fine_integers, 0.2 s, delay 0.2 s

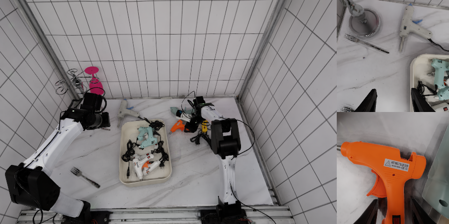R 480 -181 15, 16 38 -91, 91 -42 -1, 47. L 383 258 213, 55 9 -83, 17 -99 0, 51. Camera -134 -61 891, 65 0 -76, -1 -100 -1
48044,-18077,1527,-24113,-15276,-5139,4715,38305,25835,21342,-29509,-2503,-8933,5081

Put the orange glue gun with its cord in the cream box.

48048,-18218,1423,-24131,-15322,-5133,0,38307,25845,21342,-29492,-2507,-8936,5184
